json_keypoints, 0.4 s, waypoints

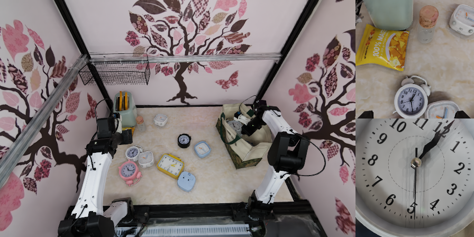R 400 -349 125, 18 16 -97, 62 -79 -1, 5. L 317 332 250, 69 4 -72, 6 -100 0, 70. Camera -116 60 891, 64 -1 -77, -2 -100 -1
{"right": {"points": [377.7, -367.5, 241.8, 392.1, -338.8, 125.5, 407.5, -358.4, 125.3]}, "left": {"points": [234.7, 327.2, 336.9, 320.1, 287.7, 250.0, 314.5, 377.2, 250.0]}}

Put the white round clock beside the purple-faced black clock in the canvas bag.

{"right": {"points": [377.7, -367.2, 241.8, 383.1, -327.6, 125.6, 416.6, -369.6, 125.2]}, "left": {"points": [234.4, 327.6, 336.7, 320.0, 287.3, 250.2, 314.6, 377.4, 250.0]}}
